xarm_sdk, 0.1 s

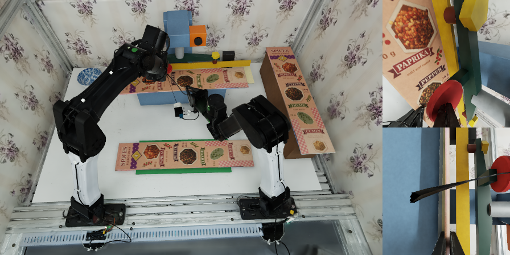R 459 -38 145, 84 54 -2, 3 0 100, 4. L 481 56 243, 63 -17 -75, 73 -18 66, 0. Camera -145 -25 840, 52 -2 -86, -4 -100 0
right.set_servo_cartesian([458.8, -37.8, 145.2, 91.3, -0.9, 122.5])
right.set_gripper_position(34)
left.set_servo_cartesian([481.2, 56.5, 242.8, 139.0, 0.4, 75.9])
left.set_gripper_position(0)

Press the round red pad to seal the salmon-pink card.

right.set_servo_cartesian([463.5, -41.6, 137.2, 92.1, -1.7, 120.9])
right.set_gripper_position(0)
left.set_servo_cartesian([487.9, 52.3, 225.8, 136.8, 1.1, 75.9])
